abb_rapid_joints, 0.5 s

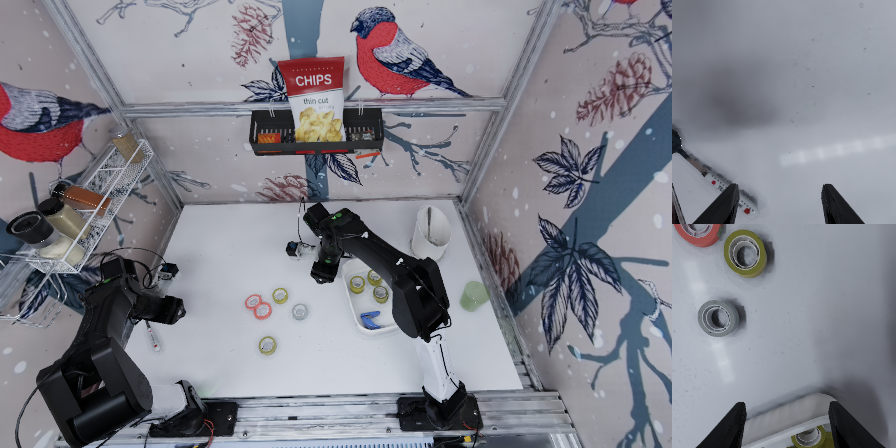R joints 38 120 110 -69 -7 -39, 344 -15 123, 6 22 -97, 98 -22 1, 56. L joints 31 78 53 -53 12 40, 245 405 94, 28 -6 -96, -20 -98 1, 56. Camera -115 -51 886, 64 -1 -77, -2 -100 -1
T_ROB_R: MoveAbsJ [37.6,120.2,110.1,-69.0,-6.5,-39.3], vmax, fine, tool0;
T_ROB_R: g_MoveTo 56.1;
T_ROB_L: MoveAbsJ [30.8,77.6,53.1,-52.5,11.9,40.0], vmax, fine, tool0;
T_ROB_L: g_MoveTo 55.6;

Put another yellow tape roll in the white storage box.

T_ROB_R: MoveAbsJ [49.1,135.4,121.0,-58.3,-8.9,-29.5], vmax, fine, tool0;
T_ROB_R: g_MoveTo 55.1;
T_ROB_L: g_MoveTo 56.1;
